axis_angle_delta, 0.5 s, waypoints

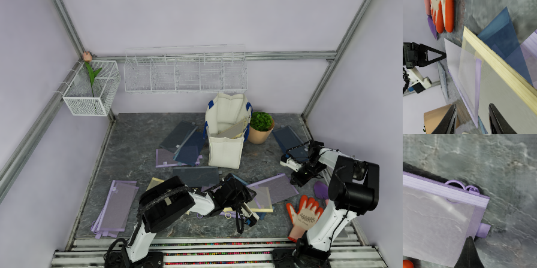R 311 -368 16, 4 22 -97, 58 -80 -16, 0. L 236 -153 46, 30 -79 -54, -18 50 -84, 39. Camera -109 70 900, 63 -2 -78, -2 -100 0

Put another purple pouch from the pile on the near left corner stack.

right position: -0.4 0.1 -1.1; rotation: -0.49 0.84 0.24 0.6
left position: 1.2 -2.9 0.1; rotation: 0.86 -0.39 -0.34 0.2; gripper: 4.0
